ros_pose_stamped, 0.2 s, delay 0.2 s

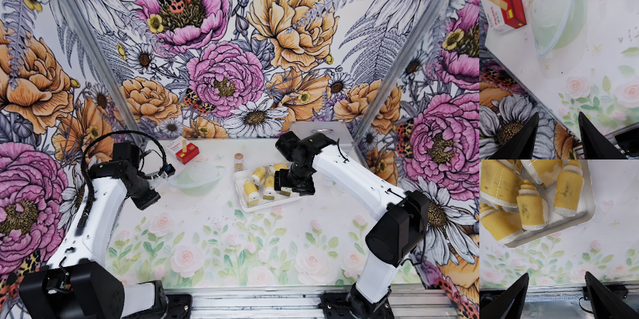R 317 -121 174, 7 4 -100, -11 -99 -5, 80. L 301 358 188, 33 6 -94, -72 -63 -29, 57. Camera -62 58 798, 65 -1 -76, -1 -100 0
right_pose: {position: {x: 0.3169, y: -0.1207, z: 0.1740}, orientation: {x: -0.998, y: 0.057, z: -0.033, w: 0.023}}
right_gripper: {position: 0.0798}
left_pose: {position: {x: 0.3007, y: 0.3580, z: 0.1877}, orientation: {x: -0.892, y: 0.419, z: -0.141, w: 0.099}}
left_gripper: {position: 0.0571}

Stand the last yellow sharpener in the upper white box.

right_pose: {position: {x: 0.3139, y: -0.1222, z: 0.1844}, orientation: {x: -0.997, y: 0.057, z: -0.046, w: 0.032}}
right_gripper: {position: 0.0796}
left_pose: {position: {x: 0.3007, y: 0.3578, z: 0.1878}, orientation: {x: -0.892, y: 0.419, z: -0.141, w: 0.099}}
left_gripper: {position: 0.0574}
